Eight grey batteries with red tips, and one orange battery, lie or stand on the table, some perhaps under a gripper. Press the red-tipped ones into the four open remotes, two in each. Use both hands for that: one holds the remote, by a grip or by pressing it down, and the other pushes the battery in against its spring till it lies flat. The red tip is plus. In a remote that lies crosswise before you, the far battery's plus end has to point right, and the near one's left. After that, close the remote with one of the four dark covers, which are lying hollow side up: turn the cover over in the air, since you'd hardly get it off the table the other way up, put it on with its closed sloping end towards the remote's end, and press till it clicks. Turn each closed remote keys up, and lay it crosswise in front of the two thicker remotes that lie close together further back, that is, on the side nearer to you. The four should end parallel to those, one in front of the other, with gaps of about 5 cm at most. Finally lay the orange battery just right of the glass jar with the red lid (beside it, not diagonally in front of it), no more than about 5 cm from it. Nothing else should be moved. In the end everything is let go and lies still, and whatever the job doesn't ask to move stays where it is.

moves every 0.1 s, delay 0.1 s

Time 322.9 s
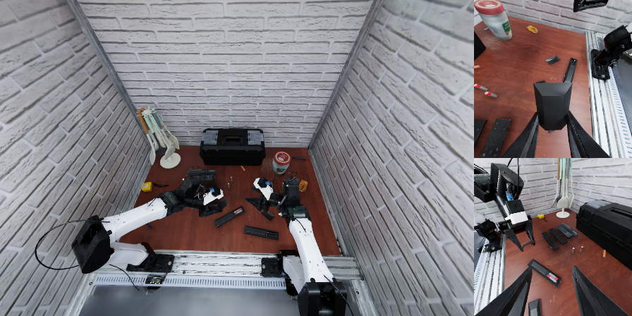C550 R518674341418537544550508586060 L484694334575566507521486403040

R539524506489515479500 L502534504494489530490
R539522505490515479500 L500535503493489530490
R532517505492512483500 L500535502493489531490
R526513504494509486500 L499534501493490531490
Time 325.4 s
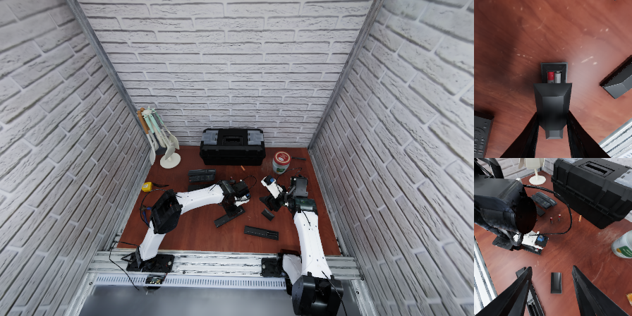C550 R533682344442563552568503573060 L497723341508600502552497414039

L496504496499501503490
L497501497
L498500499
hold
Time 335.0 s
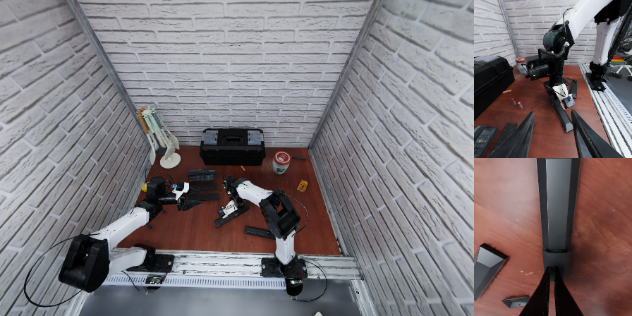C550 R505726341498600496452502588006 L459680341598518512513497401055

R509522493495500495500
R515531486492500492500
R520538480489500490500
R519534480490500491500
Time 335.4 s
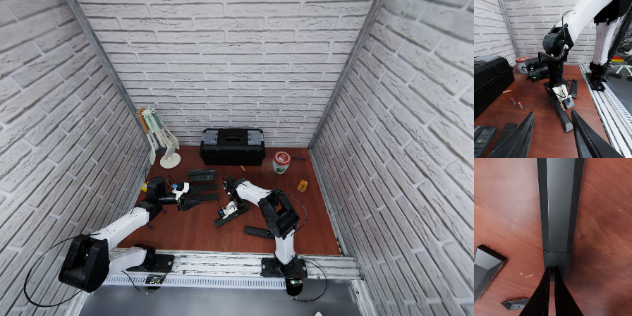C550 R505728341499600495452503588006 L459680341598518512513497401055

R518534481490500491500
R511523489493500494500
R505513496497500498500
R500504501500500500500
R496494507502501503500
R496489507502501502500
R496483506502501502500
R496480506502501502540
R496478506503501503540
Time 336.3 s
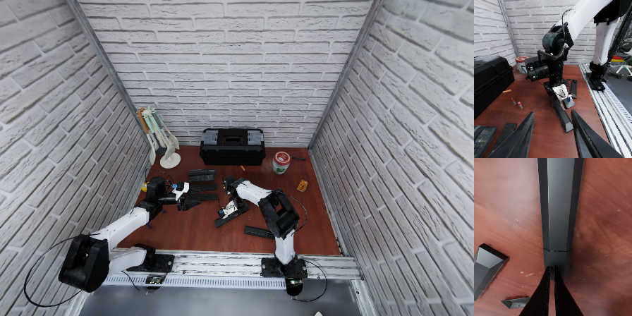C550 R505727341499600495452504588015 L459680341598518512513497401055

R497481506503501503535
R497483506503501503514
R496485507503501503508
R496487507503501503500
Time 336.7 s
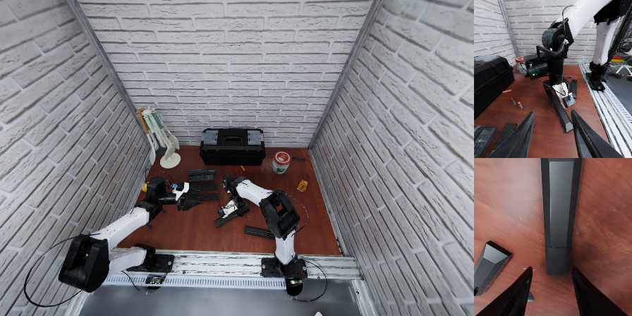C550 R505725341499600494452505588059 L459680341598518512513497401055

R496487507503501503500
R496488507503500503500
R496489507503500503500
R497492504502500502500
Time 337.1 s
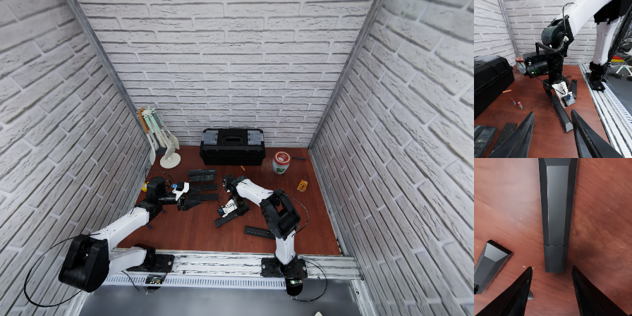C550 R504723342498600496452503588059 L459680341598518512513497401055

R498497502
hold
hold
hold
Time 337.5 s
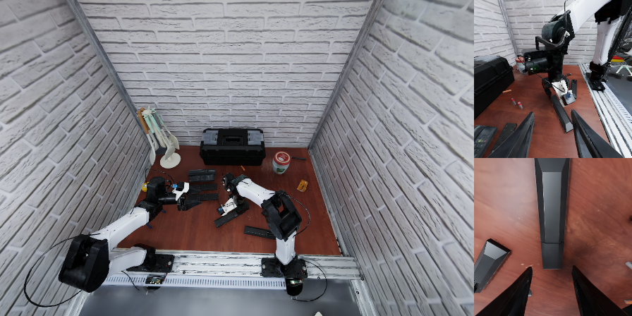C550 R504721343497600497452501588059 L459680341598518512513497401055

R494503497
R489505494
R485511493
R481516491
R486518494
R492519497499503500500
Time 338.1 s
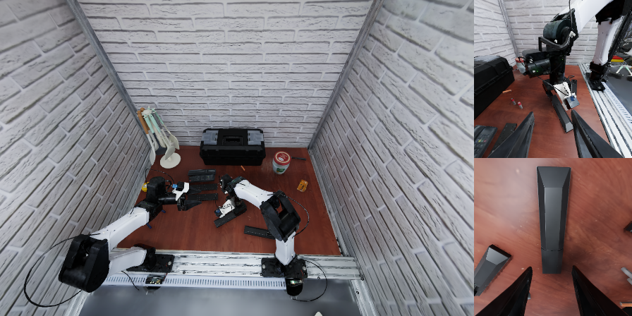C550 R500722341496600498450500587059 L459680341598518512513497401055

R498522498499504499500
R500526497498503499500
R501525496498502499500
R500525496498502499500
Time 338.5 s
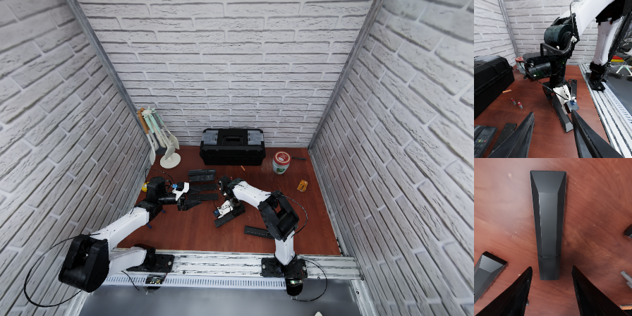C550 R499724341496600499451498587059 L459680341598518512513497401055

R500523497
R500520497498502499500
R500520496498502499500
R501519496497502499500
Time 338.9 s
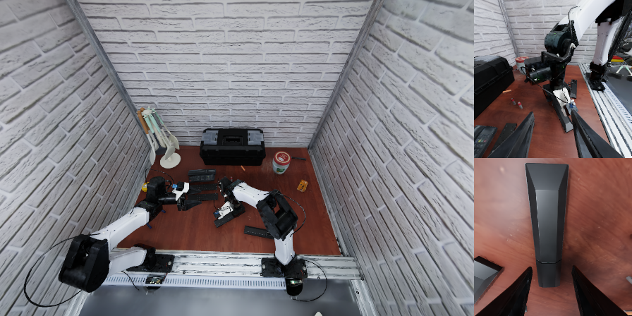C550 R499727341495600500451498587059 L459680341598518512513497401055

R501520495497502498500
R501520495497502498500
R501518495497502498500
R502516495498502499500
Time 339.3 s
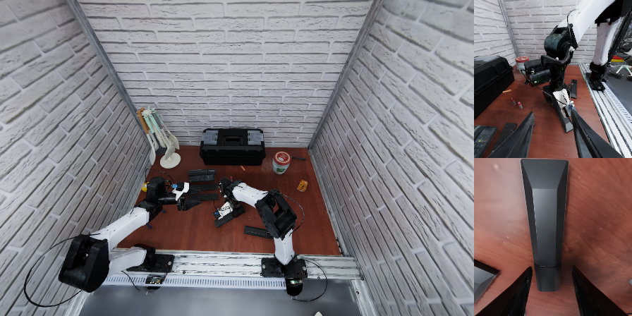C550 R498728341495600500451498587059 L459680341598518512513497401055

R502515495498501499500
R502514494497501498500
R501513495498501498470
R501511496498501499470
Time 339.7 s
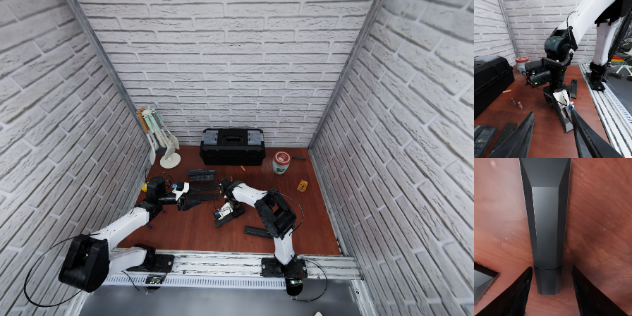C550 R499730341496600499452499588052 L459680341598518512513497401056

R501508496499501499484
R501507496499501499490
R501507496499501499490
R501507496499501499490
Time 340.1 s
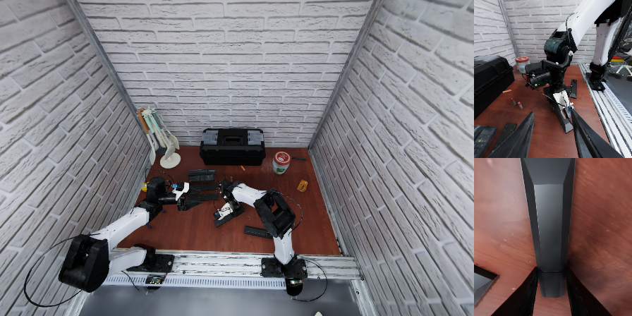C550 R499731341496600499452499588040 L459680341598518512513497401056

R501504497
R501500497
R501501496
R501501497
R501501497
R501501497
R501501496
R501501497
R501501497
R501501497
R501501497
R501501497
R501501497
R501501497
R501501497
R501498497
R502496497
